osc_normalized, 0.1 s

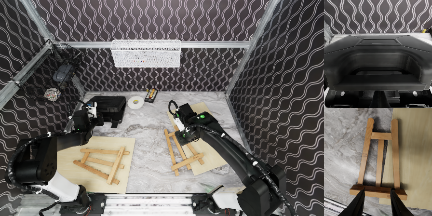R 260 -167 160, 23 11 -97, 43 -90 0, 39. L 457 324 104, 90 -3 -43, -3 -100 0, 0. Camera -56 -62 800, 63 0 -78, 0 -100 0

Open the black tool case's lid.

[0.000, 0.000, 0.000, 0.000, 0.000, 0.000, 0.15, 0.065, -0.001, 0.061, -0.007, -0.013, 0.000, 1.00]
